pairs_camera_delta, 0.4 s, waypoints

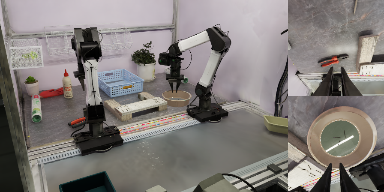R 178 -34 1408, 1 93 37, 99 4 -11, 19. L -309 -43 1277, 0 93 37, 91 -16 39, 20. Camera 587, 0 -93 -38

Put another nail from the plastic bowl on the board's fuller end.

R: position x=+12 y=+30 z=+27 rotation rx=-0.1 ry=+11.8 rz=+5.1 grip=+1 | L: position x=+0 y=+0 z=+0 grip=-1
